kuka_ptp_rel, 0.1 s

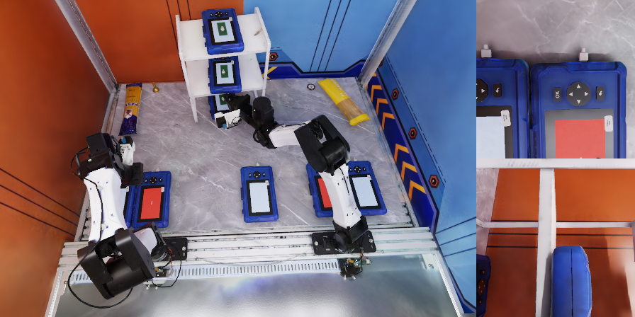R joints 33 131 79 52 -9 -89, 515 61 166, 74 67 -1, 1 0 100, 0. L joints 22 60 47 -57 9 22, 212 367 134, 36 0 -93, 1 -100 1, 42. Camera -179 48 912, 50 -2 -87, -4 -100 0

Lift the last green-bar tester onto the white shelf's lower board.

R: PTP_REL {A1 0.00, A2 -0.02, A3 -0.05, A4 0.03, A5 -0.02, A6 0.00}
L: GRIP(41.4)
